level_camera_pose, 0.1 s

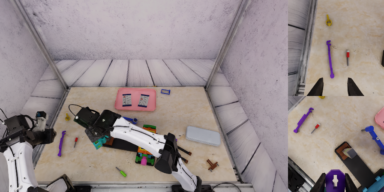R -227 661 358, -35 85 38, 76 2 65, 28. L -476 698 360, -5 82 57, 100 0 9, 36. Camera 892, 0 75 66, 100 0 0
R443665339465585538576502565028 L381674340495582557600500509036

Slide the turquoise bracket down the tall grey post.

R437674334465586537574501568000
